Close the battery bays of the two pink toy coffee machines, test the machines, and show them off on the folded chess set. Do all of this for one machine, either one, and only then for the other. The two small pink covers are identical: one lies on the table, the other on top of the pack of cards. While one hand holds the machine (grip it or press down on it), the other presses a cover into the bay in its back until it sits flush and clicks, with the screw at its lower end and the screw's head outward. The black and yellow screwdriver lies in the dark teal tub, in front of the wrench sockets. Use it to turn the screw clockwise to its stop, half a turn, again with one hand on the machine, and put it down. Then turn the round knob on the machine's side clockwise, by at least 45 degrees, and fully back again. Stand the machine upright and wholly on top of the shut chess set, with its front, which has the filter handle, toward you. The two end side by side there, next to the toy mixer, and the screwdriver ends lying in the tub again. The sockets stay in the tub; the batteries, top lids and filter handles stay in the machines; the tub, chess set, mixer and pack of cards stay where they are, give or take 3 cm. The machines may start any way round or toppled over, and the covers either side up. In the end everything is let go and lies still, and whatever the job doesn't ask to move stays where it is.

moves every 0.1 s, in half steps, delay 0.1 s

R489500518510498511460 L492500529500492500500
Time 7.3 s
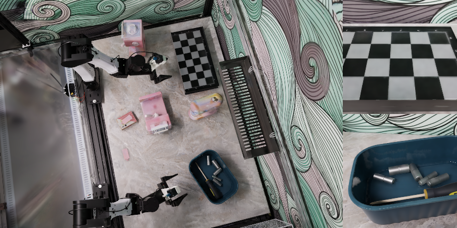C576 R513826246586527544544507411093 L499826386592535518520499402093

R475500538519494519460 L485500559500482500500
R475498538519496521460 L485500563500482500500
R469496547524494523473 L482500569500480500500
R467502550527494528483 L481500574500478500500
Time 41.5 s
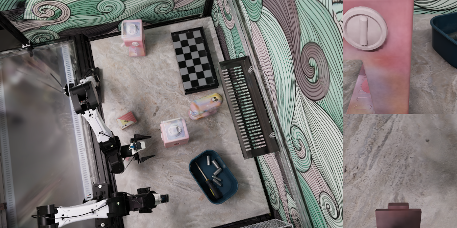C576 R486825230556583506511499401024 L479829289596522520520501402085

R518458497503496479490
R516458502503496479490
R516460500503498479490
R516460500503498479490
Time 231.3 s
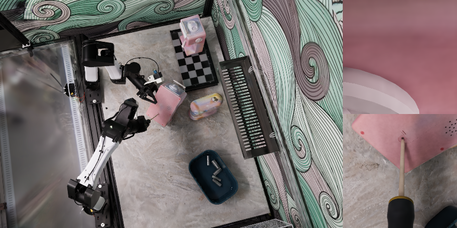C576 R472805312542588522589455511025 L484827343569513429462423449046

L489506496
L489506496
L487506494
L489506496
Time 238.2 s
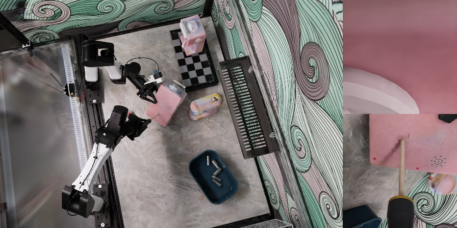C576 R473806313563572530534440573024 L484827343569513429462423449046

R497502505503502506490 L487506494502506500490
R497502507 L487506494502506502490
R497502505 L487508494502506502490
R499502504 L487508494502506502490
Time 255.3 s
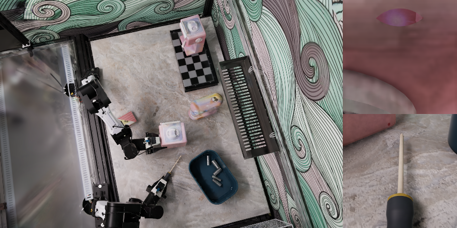C576 R494852254551535579584500446024 L494833294597523512511503401046

L491518507
L491518507
L491518507
L491518507
L493516505
L494516503
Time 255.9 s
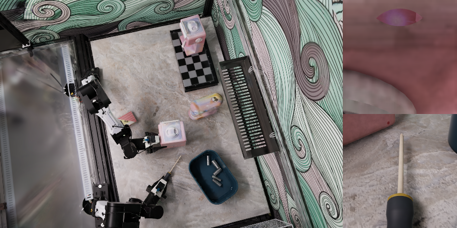C576 R494852254551535579584500445024 L494833295597522512512500401046

L494516503
L494516501505502503490
L494516501505502503490
L496516501505502503490
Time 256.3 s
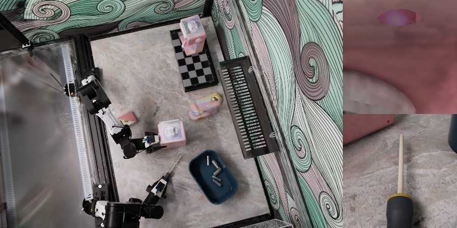C576 R494852254551535579584500445024 L494833295597521512513499401046

L496516501505502503490
L496516501505502505490
L496516501505502505490
L496516503505502505490
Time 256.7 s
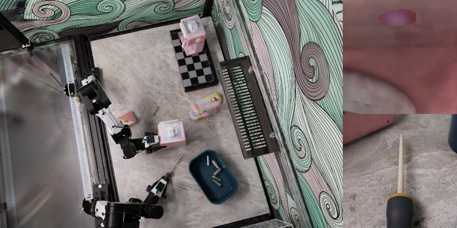C576 R494852254551535579584500445024 L494833295597520512513499401046

R502500500500500498516 L496516503505502505539
R502500500500500498516 L496516503505502505539
R502500500500500498514 L498514500505502503532
L506494497
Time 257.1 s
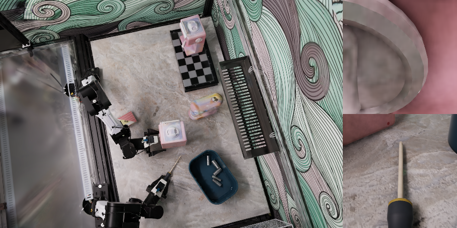C576 R494852254551535579584500445039 L492836295597523513512503401083

L512480496495500497500
L509478495495500497500
L509478495495502497500
R500494500485500508500 L507478493493500497500
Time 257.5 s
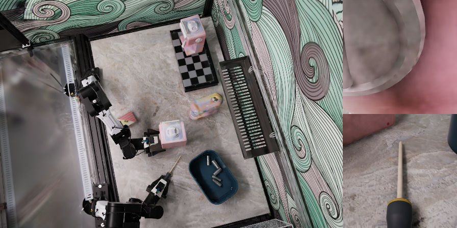C576 R494852254551535579584500445039 L492838295596524512511504401083

R500490500472500518500 L507478495495500497500
R500488498461500524500 L485474494495500497500
R491504497454502531500 L459474494
R475534494450504544500 L438474493
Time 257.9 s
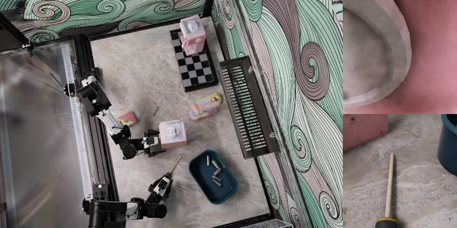C576 R498844254551544574584494446039 L492835294597523511511502401083

R464548489447504551500 L423482498500498498500
R467540485447504549500 L437490510487492496481
R469530482446504543500 L455492523475488494481
R471526482446504541500 L474490528462486492489
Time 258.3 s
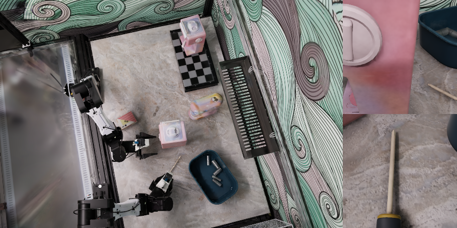C576 R497848255540568561584499446039 L481831290597522506508494400066

R469522481443502539500 L484486529454486489500
R470518478443502537500 L487482522447486486500
R470520476443502539500 L489480518445486484500
R467532473444504541500 L488478516443488484500
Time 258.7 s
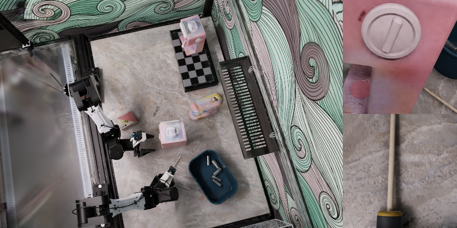C576 R497849255531583546584498446039 L481830292598520507512475404065

R465540471444504541500 L488476514443488484500
R465532471456504531500 L486474514441490485500
R468520475471504521500 L488474512441490485500
R474508476482504513500 L486476514441490485500
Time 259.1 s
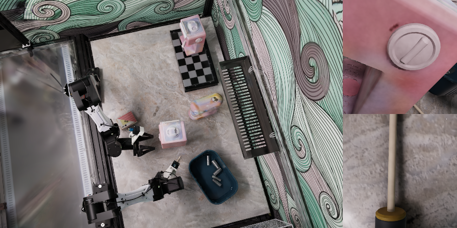C576 R496853254517595528584500446039 L480826293599516506513450415065

R481502483487502508500 L486478512443490486500
R486500488489500506500 L486478514443490486500
R489500492491500505500 L486478514443490486500
R491498495494500503500 L486478514441490487500
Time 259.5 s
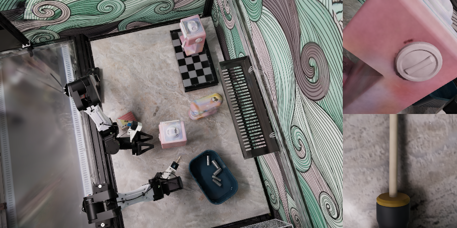C576 R494854252514596523584501445039 L479823294599511505512428432065

R496498499 L486480514441490487500
L486480514443490486500
L486482516443490486500
L486484516443490486500
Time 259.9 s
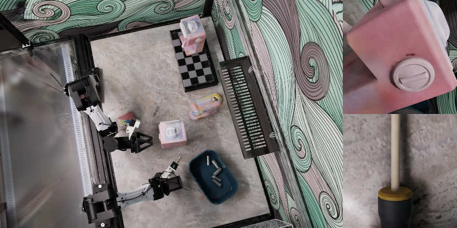C576 R493854252513597521584500445039 L479819295600505507508410458065

L484486515444490488500
L484490515446492488500
L484492515446492488500
L488498512462494492500
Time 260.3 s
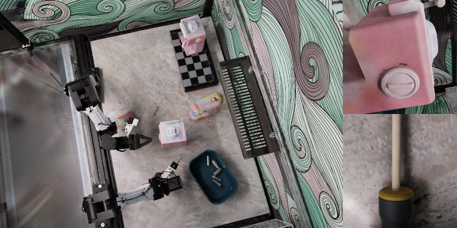C576 R493854252513597521584500445039 L478815296600501509503402482065

L490508512477496495500
L491516509492496499500
L491520507
L491522505
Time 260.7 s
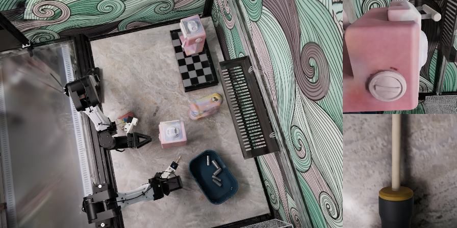C576 R493854252513597521584500445039 L477812296599499511499400497065

L493524505
L493522505505500503500
L497520505505500503500
L498510502
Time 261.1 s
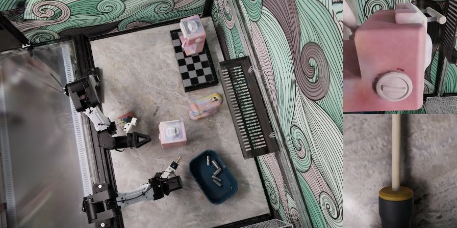C576 R493854252513597521584500445039 L476814297599500512500400497065

L500506498
L500504498
hold
hold
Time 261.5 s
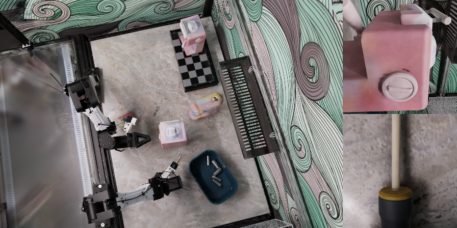C576 R493854252513597521584500445039 L476815297599500512501400496065

hold
hold
hold
L519500503
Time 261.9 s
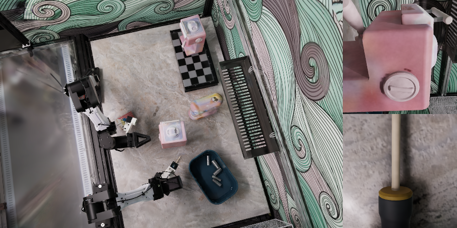C576 R493854252513597521584500445039 L476816297599500512501400495065

L533500507498498500500
L533500503
L539498502
L536496497
L534496497
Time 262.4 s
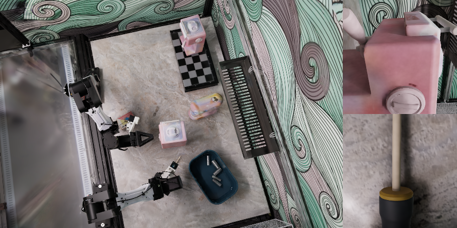C576 R493854252513597521584500445039 L481816299599501514502400495065

L532494497
L529494493498504500500
L521494493
L521494493
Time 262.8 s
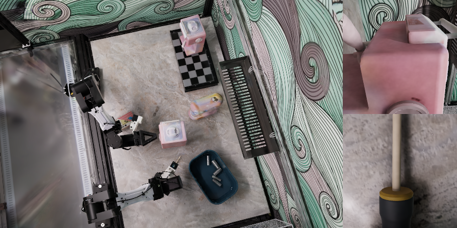C576 R493854252513597521584500445039 L484816300599501514502400495065

L523496494
L521494495
L517494495
L513494494
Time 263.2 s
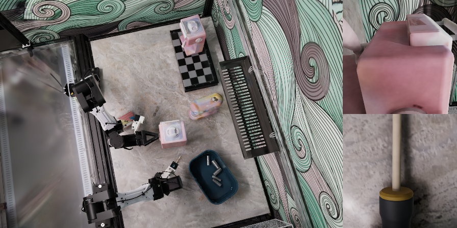C576 R493854252513597521584500445039 L486817300599502514502400494065

L513494494496502499491
L513492494496502499491
L514492496496502499480
L514492496496502499484
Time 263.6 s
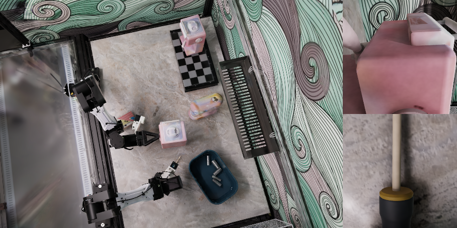C576 R493854252513597521584500445039 L486817300599502514503400495050

L514492496498502498460
L512494496498502500460
L512506500505502503474
L512504500
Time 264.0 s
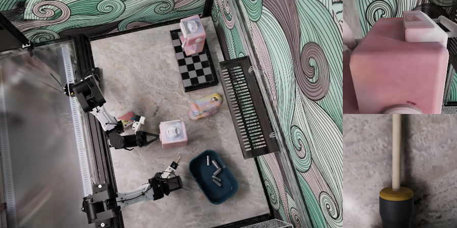C576 R493854252513597521584500445039 L486816299599501513501400497000

L512502502
L510502502
L510500502
L506498501
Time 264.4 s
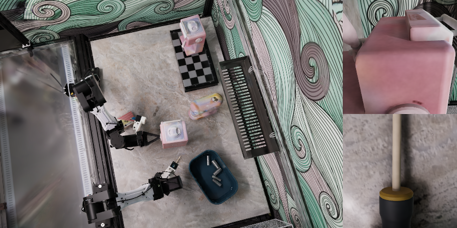C576 R493854252513597521584500445039 L487816299599502513502400496000

hold
hold
hold
L500498500500500500540
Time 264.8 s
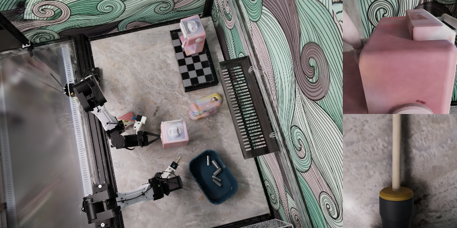C576 R493854252513597521584500445039 L488816299599502513502400496000

L500498500500500500540
L500498500498500498540
L498492498495500497516
L495492497495500497509
